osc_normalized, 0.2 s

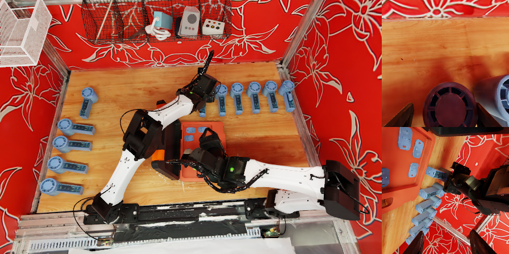R 237 -75 168, 91 3 -42, 38 38 84, 54. L 522 -66 60, 73 -14 -67, -12 -99 8, 73. Camera -103 5 888, 47 -1 -88, -3 -100 0

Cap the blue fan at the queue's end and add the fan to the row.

[-0.006, 0.014, -0.021, -0.010, 0.070, 0.028, -0.13, 0.001, 0.092, 0.092, 0.029, 0.019, -0.014, -0.54]
